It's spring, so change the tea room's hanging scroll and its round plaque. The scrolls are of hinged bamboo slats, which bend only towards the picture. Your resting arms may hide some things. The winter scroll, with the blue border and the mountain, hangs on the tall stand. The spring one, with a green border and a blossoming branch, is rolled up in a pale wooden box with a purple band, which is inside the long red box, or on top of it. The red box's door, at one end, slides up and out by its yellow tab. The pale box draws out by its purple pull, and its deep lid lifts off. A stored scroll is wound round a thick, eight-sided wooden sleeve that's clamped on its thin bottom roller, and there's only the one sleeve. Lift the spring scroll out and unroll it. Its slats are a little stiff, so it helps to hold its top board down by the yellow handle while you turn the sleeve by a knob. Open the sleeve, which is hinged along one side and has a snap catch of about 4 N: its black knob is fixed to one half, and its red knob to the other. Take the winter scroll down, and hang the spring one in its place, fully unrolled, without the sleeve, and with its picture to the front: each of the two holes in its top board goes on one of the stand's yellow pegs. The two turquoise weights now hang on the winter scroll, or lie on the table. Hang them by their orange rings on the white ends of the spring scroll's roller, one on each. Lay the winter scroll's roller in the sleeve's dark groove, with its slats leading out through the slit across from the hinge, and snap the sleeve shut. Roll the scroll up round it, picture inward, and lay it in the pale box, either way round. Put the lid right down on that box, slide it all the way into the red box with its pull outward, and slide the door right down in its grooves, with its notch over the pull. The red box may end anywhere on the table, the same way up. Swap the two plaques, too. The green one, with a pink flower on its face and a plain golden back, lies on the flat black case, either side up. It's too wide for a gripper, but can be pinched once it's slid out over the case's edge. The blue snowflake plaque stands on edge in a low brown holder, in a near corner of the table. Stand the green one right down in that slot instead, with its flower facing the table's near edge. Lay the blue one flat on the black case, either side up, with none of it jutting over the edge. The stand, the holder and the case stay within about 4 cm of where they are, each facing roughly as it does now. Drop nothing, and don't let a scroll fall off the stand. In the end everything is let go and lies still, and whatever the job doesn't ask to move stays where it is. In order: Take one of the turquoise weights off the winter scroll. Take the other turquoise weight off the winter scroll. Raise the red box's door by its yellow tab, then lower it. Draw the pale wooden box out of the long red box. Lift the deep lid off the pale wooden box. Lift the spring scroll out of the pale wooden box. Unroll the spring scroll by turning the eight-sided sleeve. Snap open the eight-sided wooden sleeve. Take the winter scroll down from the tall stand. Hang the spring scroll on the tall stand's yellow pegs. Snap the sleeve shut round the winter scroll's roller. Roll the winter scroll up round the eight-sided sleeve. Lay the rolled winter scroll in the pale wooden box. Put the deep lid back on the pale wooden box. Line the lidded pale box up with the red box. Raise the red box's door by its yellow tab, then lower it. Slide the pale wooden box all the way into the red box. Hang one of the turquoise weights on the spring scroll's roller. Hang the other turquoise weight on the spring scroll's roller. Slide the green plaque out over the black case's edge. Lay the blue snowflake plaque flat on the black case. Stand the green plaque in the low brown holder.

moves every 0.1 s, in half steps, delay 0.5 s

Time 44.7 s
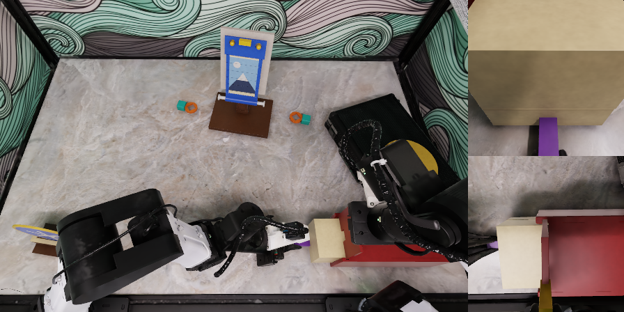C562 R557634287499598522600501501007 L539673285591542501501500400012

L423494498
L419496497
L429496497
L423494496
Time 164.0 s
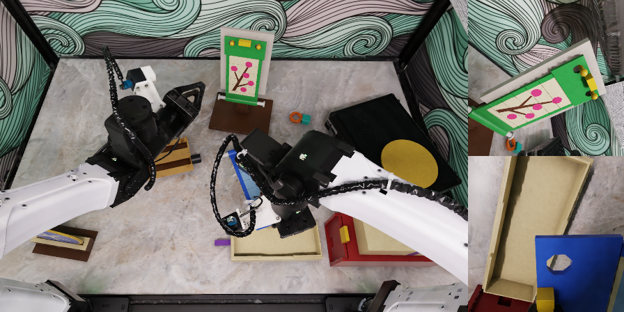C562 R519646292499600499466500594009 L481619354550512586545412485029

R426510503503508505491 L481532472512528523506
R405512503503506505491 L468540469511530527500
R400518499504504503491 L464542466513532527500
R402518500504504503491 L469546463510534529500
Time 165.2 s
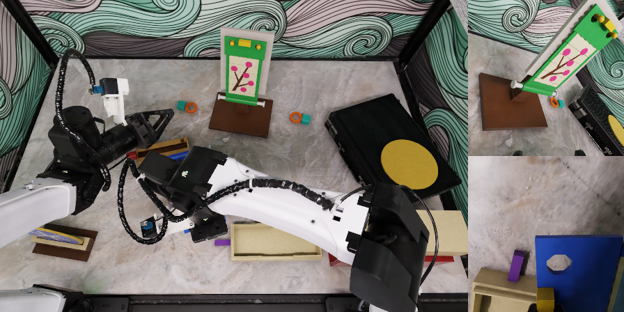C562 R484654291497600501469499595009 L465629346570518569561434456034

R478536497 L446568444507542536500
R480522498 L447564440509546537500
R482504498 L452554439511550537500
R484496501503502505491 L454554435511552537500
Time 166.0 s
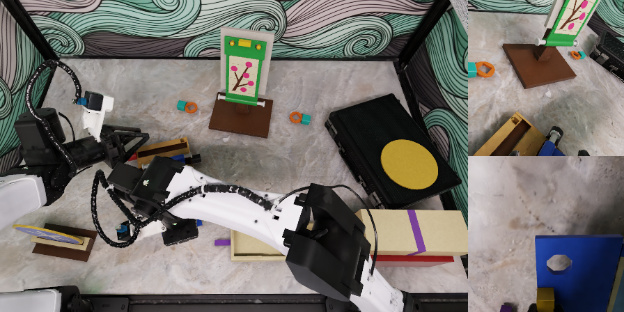C562 R471662291499600500471500596010 L447639338576534555565461434039

R498504500 L474546439496538518500
L477544444495534515500
L478542450495530515500
L472540457493526515500
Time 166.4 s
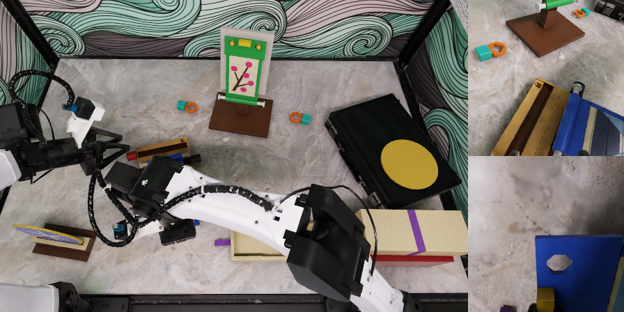C562 R470661291497600501471498596009 L437644335577546545558480421039

L477536463492522509500
L483530466491520506500
L486528468489516504500
L488524471489514504500
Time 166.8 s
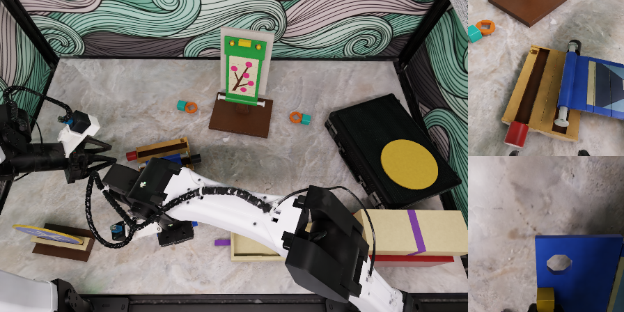C562 R469662291496600501471498596010 L430649330575556534544495410039

L489524473487512501500
L491524476485512501500
L491524476486510499500
L493522474486510499500
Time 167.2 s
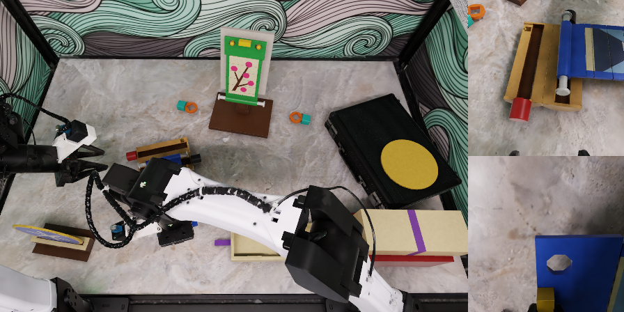C562 R469662291496600501471498596010 L425652328573562530537502407039

L498520473485506495500
L503518476483504492500
L507516477482502490500
L509514477480500488500
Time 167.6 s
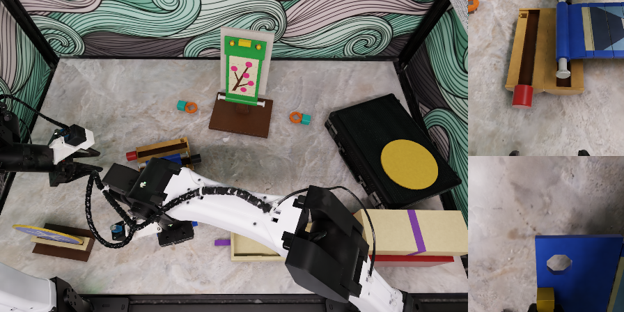C562 R469662291496600501471498596010 L422653328570566527530508405039

L509514477480500488500
L509514477480500488500
L510512480484500488500
L509504486489500492500
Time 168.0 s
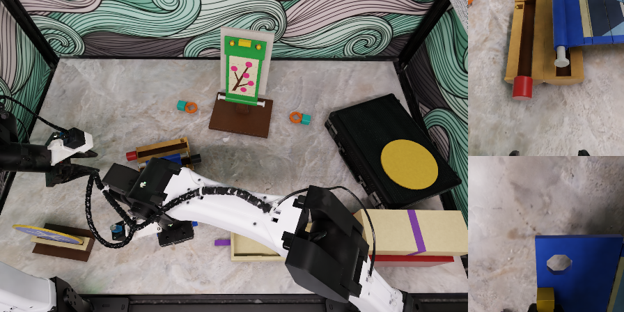C562 R469662291496600501471498596010 L420654327568568526527510404039

L506498491495498495500
L505498497
L502498498
hold
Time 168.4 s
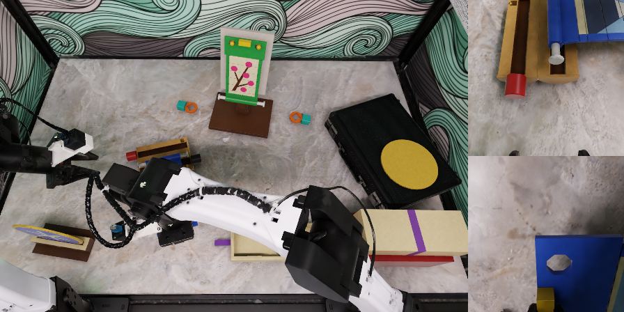C562 R469662291496600501471498596010 L421655326570568523527505404039

hold
hold
hold
hold
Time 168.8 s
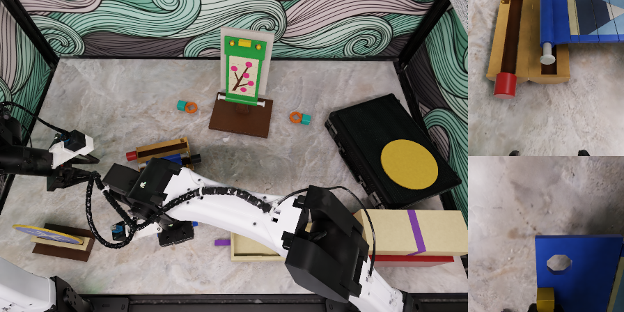C562 R469662291496600501471498596010 L421656325571567520527501404039

hold
hold
hold
hold
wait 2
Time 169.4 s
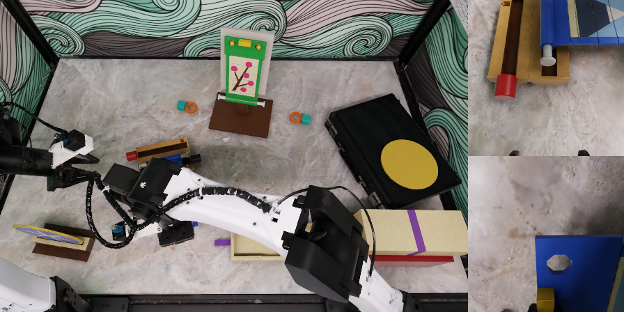C562 R469662291496600501471498596010 L421656325572567521527501404039

R491504494500504500491
R484508487500508500491
R484508487500506500491
R486504489
R487504495
R487506501
R487514501
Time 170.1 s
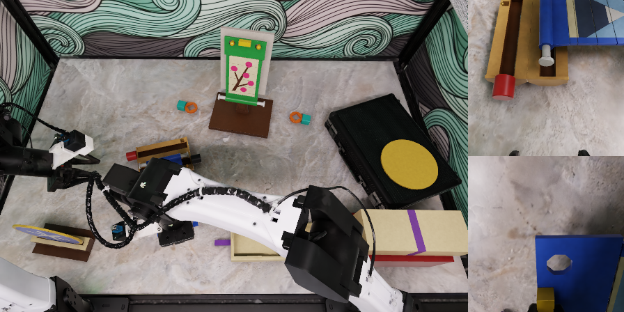C562 R469662291497600501472498596010 L422656324572567521527500404039

R492522500
R494528499
R494530499
R491528502
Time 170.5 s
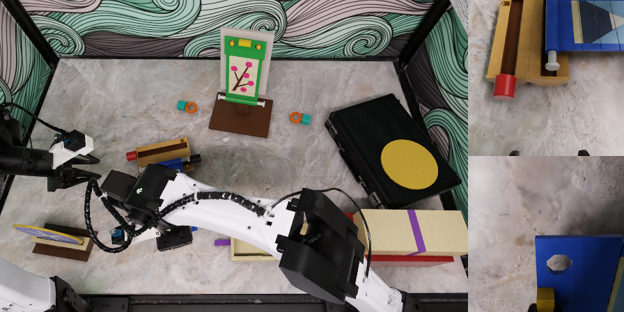C562 R469664289498600500473499596009 L422656324572567521527500404039

R491526504
R491524504
R492524507
R492526507
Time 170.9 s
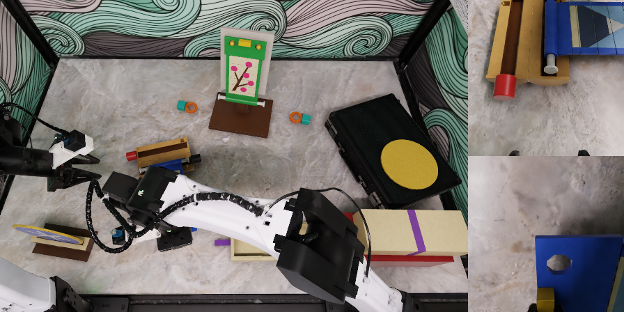C562 R468666289497600501473499596009 L422656324572567521527501404039

R492526507
R493522505
R493514503
R493510503
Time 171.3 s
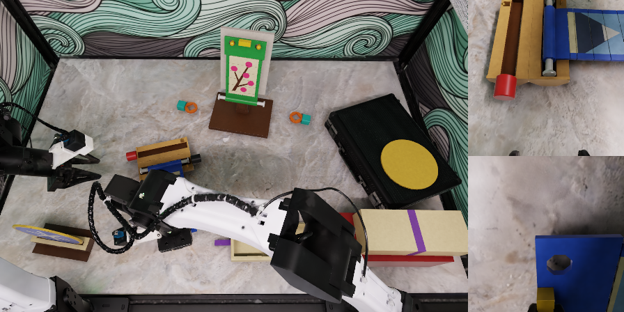C562 R468669290497600501473498596009 L422656324572567521527501404039

R494508501
R494508501
R494508501
R494508501
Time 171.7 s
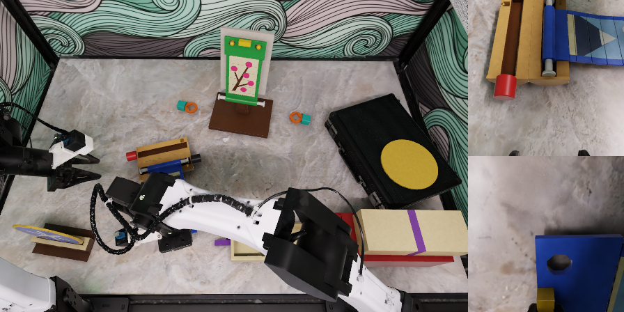C562 R467672290497600501473498596009 L422656324572567521527501404039

R496504501
hold
hold
hold
R498498502500500502527 L503504513485504505500
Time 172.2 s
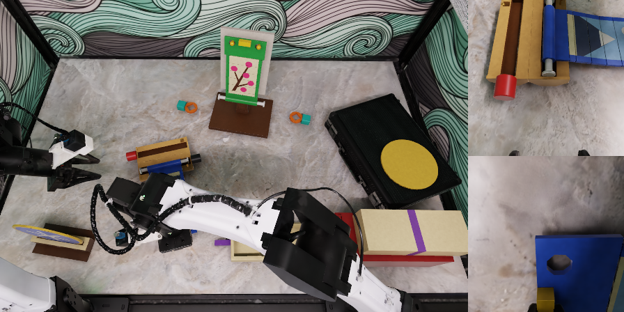C562 R467673290498600501473498596009 L422656324572567521527501404039

R498498502500500502527 L506506528471506510500
R500498500500500500520 L507508546458506516500
R507498497 L512516550447508520500
R507498497 L512522551441506518500
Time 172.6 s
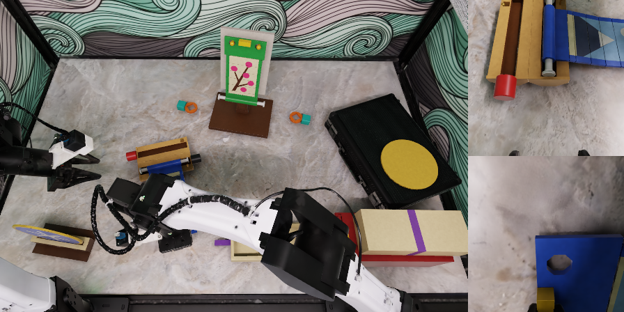C562 R467673290498600501473498596009 L422656324572567521527501404039

R507498497 L509522555443504519500
R507498497 L506522548447504518500
R509490498 L505522515456502513500
R509482498 L503518486466500507500
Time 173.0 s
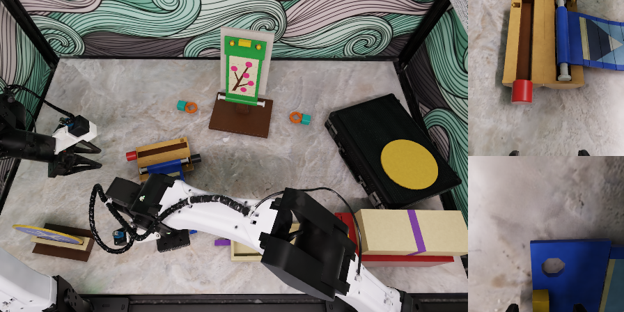C562 R466673291495600502473497596035 L422654334568572512525493403039

R507476495 L502516470474500505500
R505468497 L500516480483502505500
R498442510501502506500 L499518485487504505500
R491416523499500512500 L498518489489504506500
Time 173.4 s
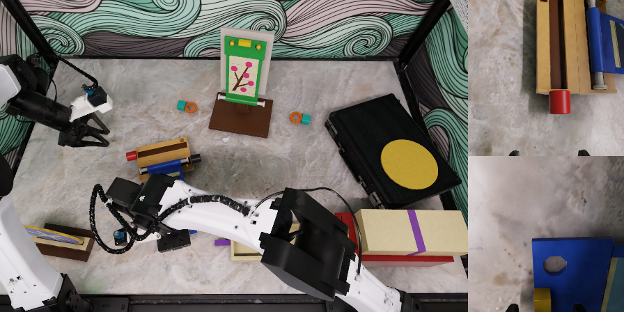C562 R467673290497600502473498596035 L423655347563577498524478405039

R489414553495502523500 L500516492491502504500
R497428573492500529500 L501512496493502503500
R505446575490498530500 L502506498
R507456575491496533500
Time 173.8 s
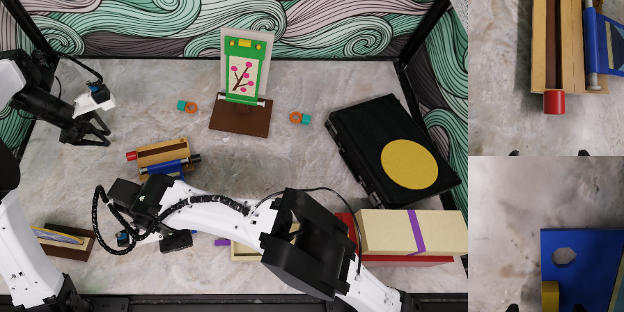C562 R469673290500600500473500596035 L423655344563577493525471407039

R504458568492492537500
R504458560492490537500
R505458564492490539505
R506458569491490541505
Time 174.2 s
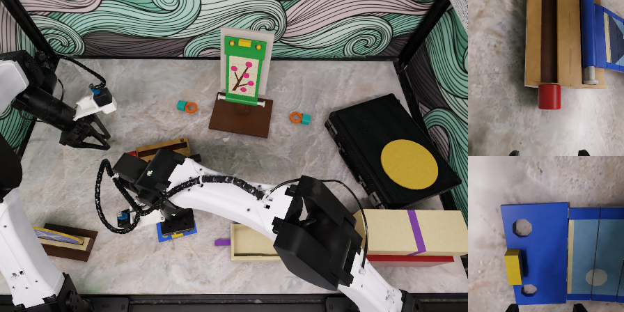C562 R470666301493600497478501598035 L423657343561578489524468409039

R505462562492490539500
R507464565492492539500
R504466566492490539500
R501468566492490537500
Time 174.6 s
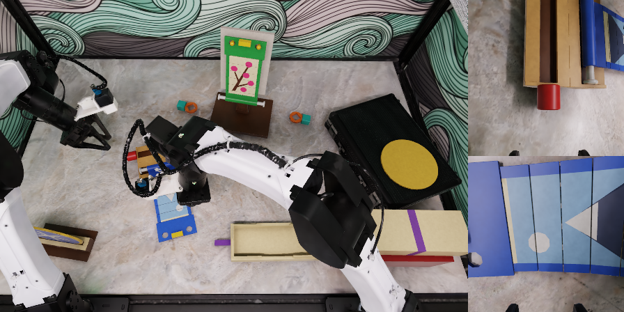C562 R475665313481598492479504598037 L423657343561578488524468409039

R497476563493490533500
R496488546492490527500
R496494530492490521500
R494492521492492519500
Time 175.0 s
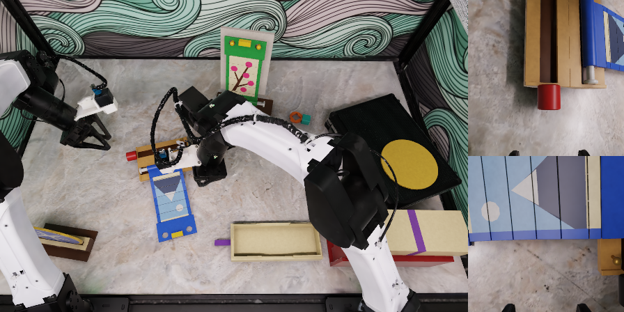C562 R480662325467593487478506597039 L423657343561578488524468409039

R490488516492492517500
R493488515493494515500
R495490513493494513500
R496492511493496513500
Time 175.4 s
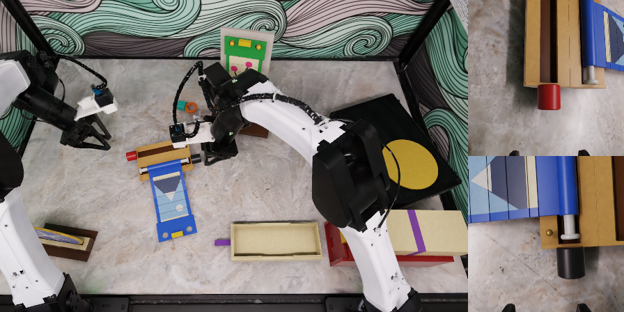C562 R482661336456589485477505597039 L423657343561578488524468409039

R496492509496496511500
R496492511496496511500
R494492509496496511500
R491492504496496509500
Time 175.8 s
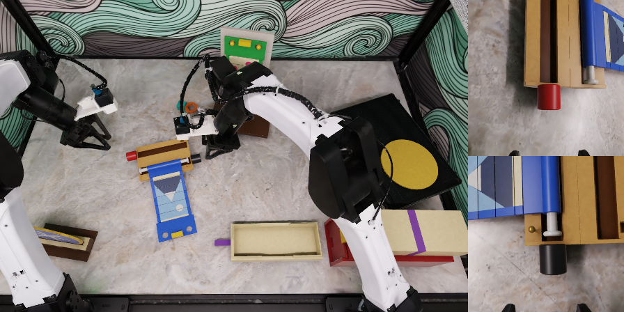C562 R482660340452586483475506597039 L423657343561578488524468409039

R492494498496496509500
R491494496496496507500
R491494496496498507500
R490494498496498507500
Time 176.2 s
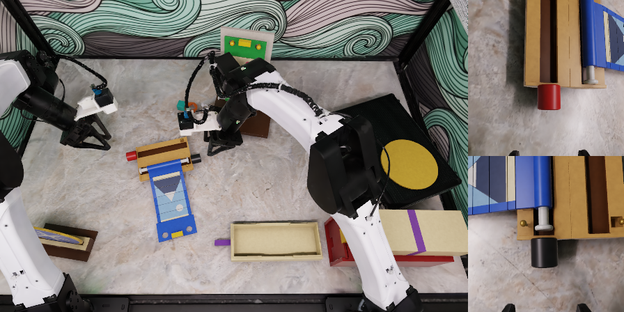C562 R483660342450585482475506597039 L423657343561578488524468409039

R492494498499498506500
R494496499
hold
hold
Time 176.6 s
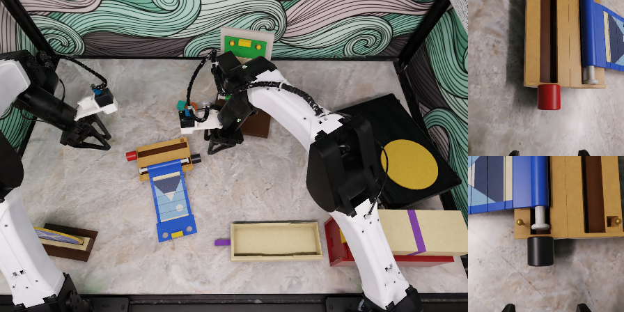C562 R483660342450584481474507596039 L423657343561578488524468409039

hold
hold
R485522493496502499500 L511510496489498496500
R471542484490502498500 L522518492477494491500
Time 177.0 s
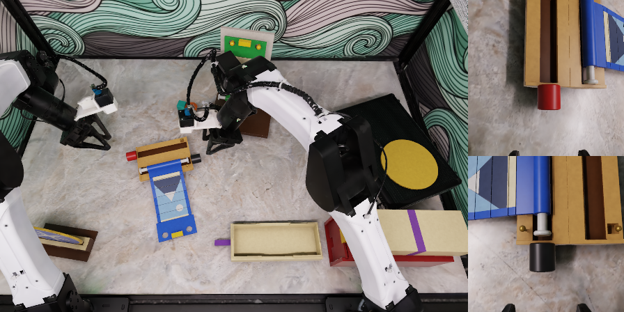C562 R482659342448583479473507596039 L423657343561578488524468409039

R463554480488502498500 L527532496466492489500
R464558476489502496500 L529540498458490487500
R465542480494502499500 L521524498470492490500
R468526487 L514506491479494494500
R479518492 L519500479489500496500
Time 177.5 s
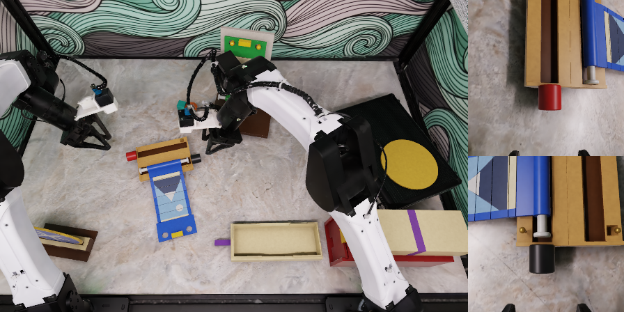C562 R481660342447582479473507596039 L424658343562577487524465410039

R489516494 L526504481495504497500
R493514492 L531512480494508499500
R495512493 L524510485498506500500
R498512491 L516510491
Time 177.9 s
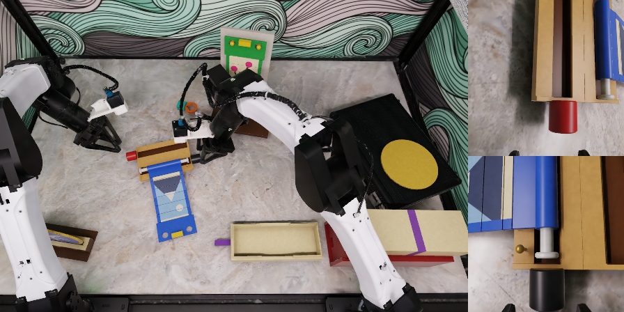C562 R477668339448582476473511596039 L427665344566572477525451417039

R498512489 L512512490
R498512489 L512510492500500500500
R498508491 L511504494
R496504497 L511500496
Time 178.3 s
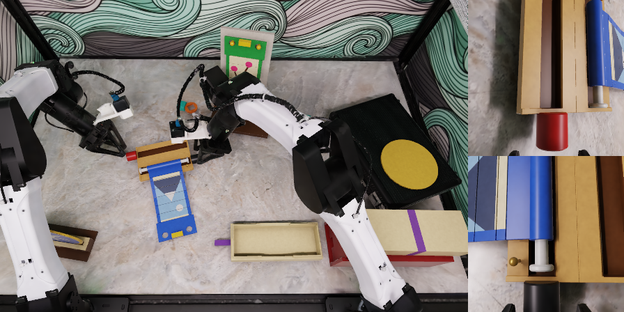C562 R476668340447582477473510596039 L431667342566570473522448417039

L512504492
L514504491
L511500494
R502500500500500498460 L509494498
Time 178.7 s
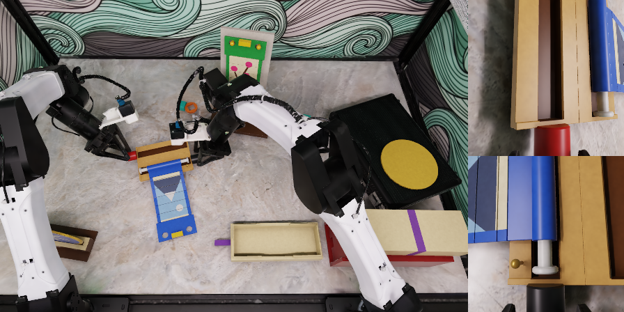C562 R475670339448582476474512596039 L432670341565570472521447418039

R502500500500500498460 L504490501
R502500500500500498477 L502490498
R502500500500500498477 L502490498
R502500500500500498477 L502490498
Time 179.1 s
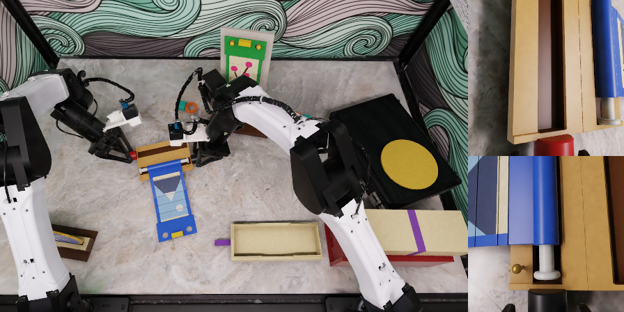C562 R475670338448582476474512596039 L434672340566570471521446418039

L502492498504500501460
L500492500504502501460
L499492504504502501476
L500492502504502501476
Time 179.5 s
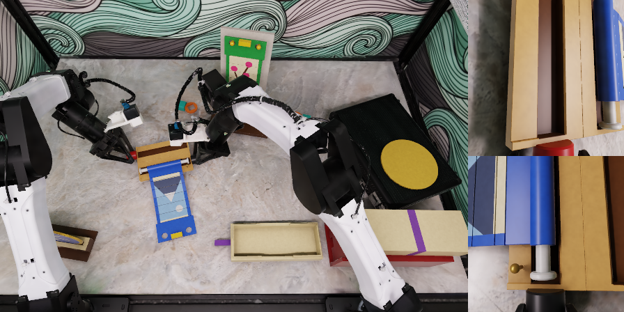C562 R475670338448582476474512596024 L434672340566569471521446418039

L500492502504502501476
L500492502
L500492502
L500494500
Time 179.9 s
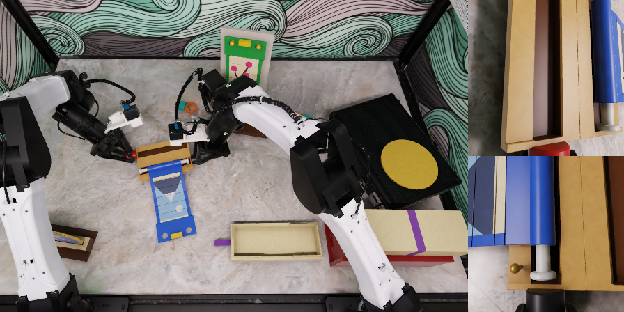C562 R475670338448582476475512596024 L435672340566569472521446418024

L500494500
L500494500
L500496498
L500496498
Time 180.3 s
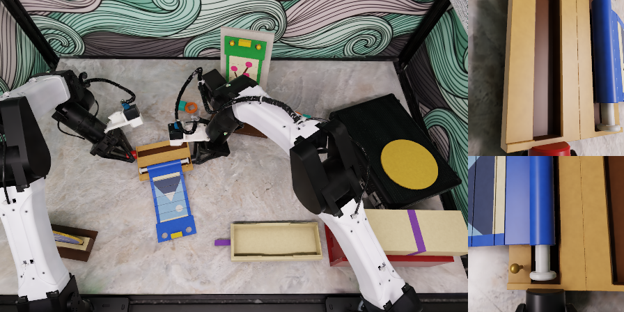C562 R475670339448582476475512596024 L435672340566570473521448418024

L500496498
L500496498
L500496498
hold
L500496498
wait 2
L497498514514500503490
L494502529529500508490
L494496529545500511490
L494492527554498513490
L494490527558498514490
L496488530560498515490
R505502503 L499490533561500513490
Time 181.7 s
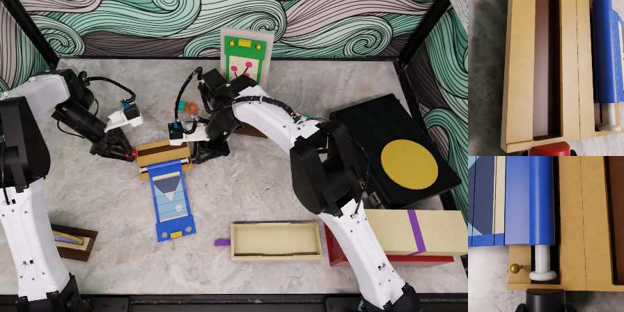C562 R475670339448582476475512596024 L434671340565572475522451416024

R507502504 L501488533563500511490
R507504506 L501486535563500511490
R507504508 L501484535565500512490
R507504508 L500482537565500512490
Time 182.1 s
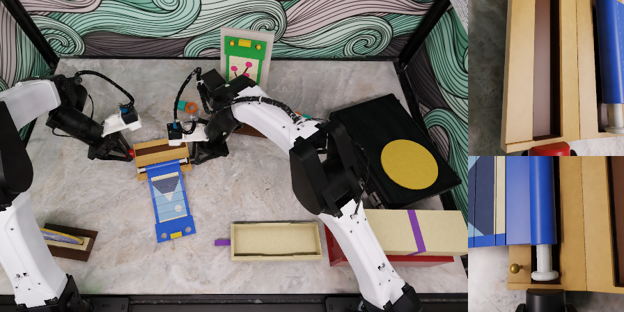C562 R474669338447581475474513596024 L434668340558581493525474407024

R505504507 L502480537567502512490
R502504509 L504478540567502512490
R504502509 L504474540569502510490
R502502509 L504472538569502510490
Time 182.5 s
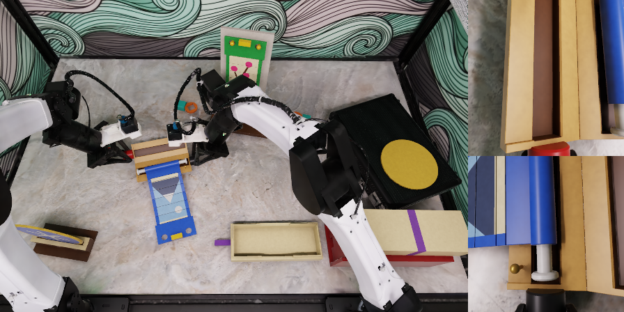C562 R474669337447581474473514595024 L434667338553584511526497403024

R502502511 L504470538569502510490
R501502513 L504466538569502510490
R501500513 L504462538571504511490
R502500511 L508480518571504511490
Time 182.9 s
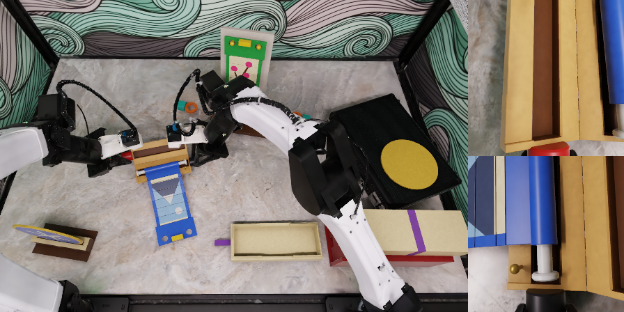C562 R474669336448581473473514595024 L434665337546581535524527407024

R502500511 L512496501573504513490
R500498510 L509496504558502508490
R499498512 L508492512536502503490
R500498510 L507494516518502500517
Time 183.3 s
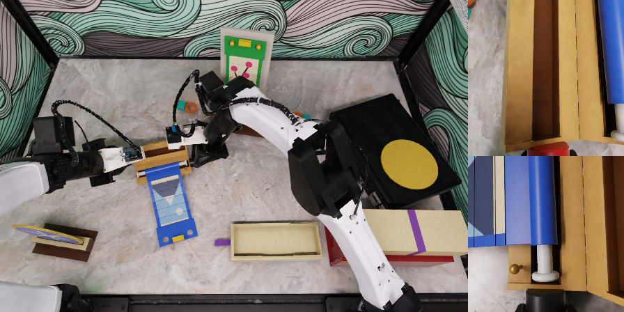C562 R474670336449582473472513595024 L434664336541573555521551417024

R500498510 L507498514511502498517
R500498510 L507498514511502498515
R498498508 L499500512509498496500
R498498502 L498500512509496498500
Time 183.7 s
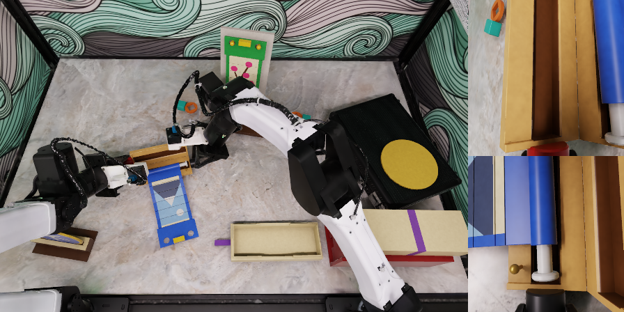C562 R474670336450582473472514595024 L435664334537558572516572433024

R496498499 L498494512509496498500
R496498499 L499510494491496494500
R496498499 L503524478475496491500
R496498499 L503526474473498490500
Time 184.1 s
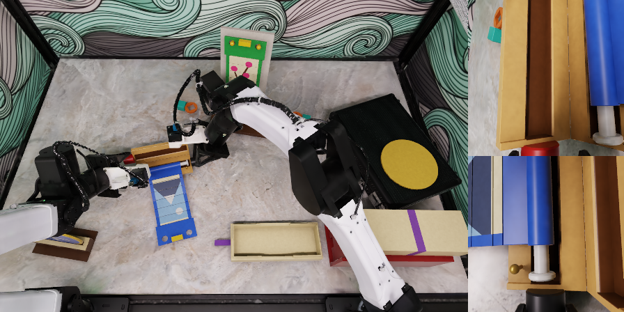C562 R475670337449582475475514596024 L436664334539557572514574434039

R496498499 L503522474460498487500
R496498499 L503516476448500485500
R496498499 L505512475438500483500
R496498499 L504508472436500483500
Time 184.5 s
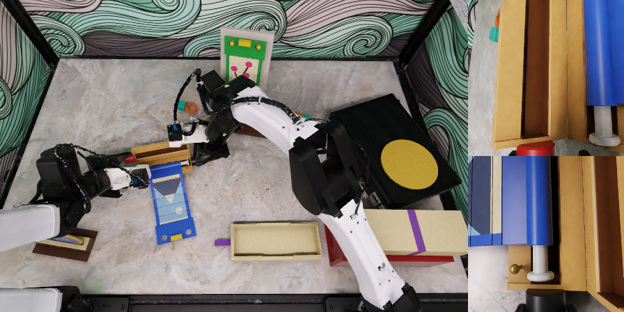C562 R475670337449582475475514596024 L436665335539556573516574435040

R495498497 L502508472436500483500
R495498495 L500510469434498482500
R495498495 L500508469434498482500
R495498495 L501504467434498482500
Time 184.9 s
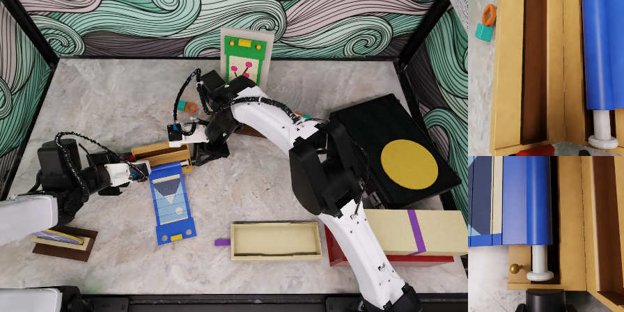C562 R475670338449582475475514596024 L437665335541564565518564425040

R495498495 L501502467436498483500
R495498495 L501498467436498483500
R495498495 L501496465436498483500
R495498495 L501494467436498483500
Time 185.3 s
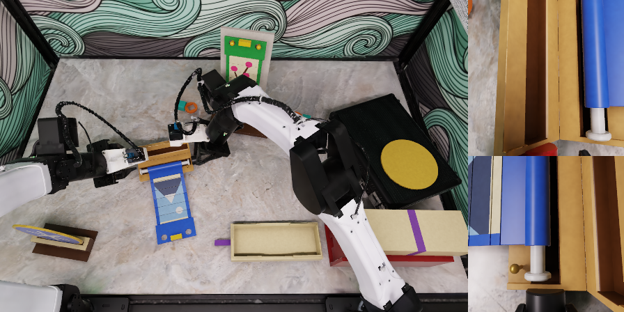C562 R475670338449583475475513596024 L437665335547577543522537410040

R495498495 L503490466437500481500
R495498495 L503488464435500480500
R495498495 L503488468444500484500
R495500497 L499490473454500486500
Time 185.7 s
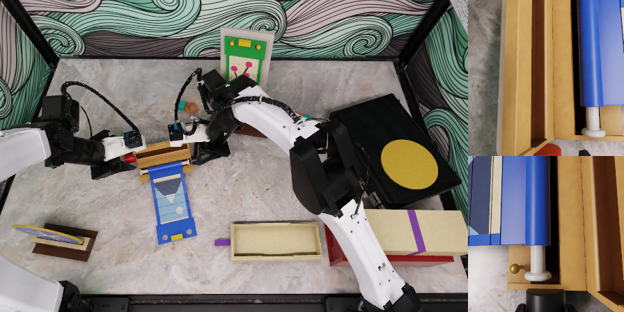C562 R475670338449583475475513596024 L437665335552583522524511404040

R495500495 L499488477462500488500
R496500497 L497490483468500489500
R496500497 L497490487470500490500
R496500497 L497488487473500490500
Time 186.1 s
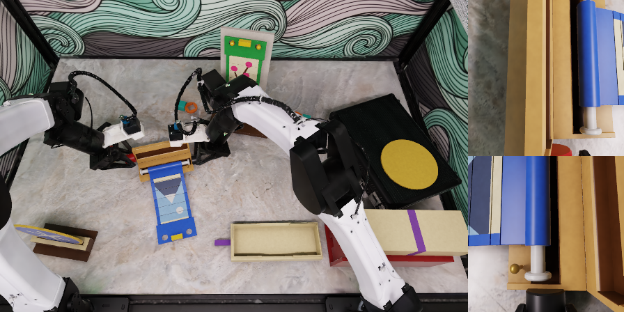C562 R475670338449583476475513596024 L437665336557582501525484404040

R496500497 L497488483479500492500
L498486481485500493500
L497486483489500494500
L497486485491500494500
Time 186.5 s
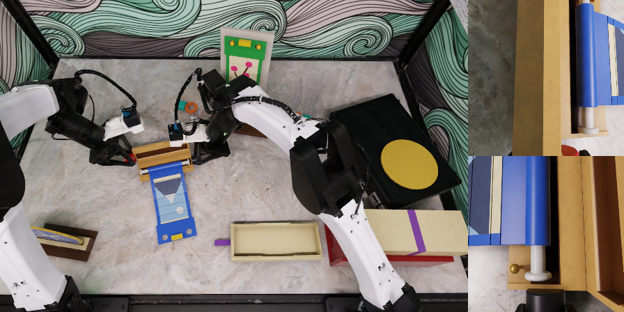C562 R475670338449583476475513596024 L437666337560580490524471407040

L497488487493500494500
L499490487493500496500
L501494488495502497500
L502496492
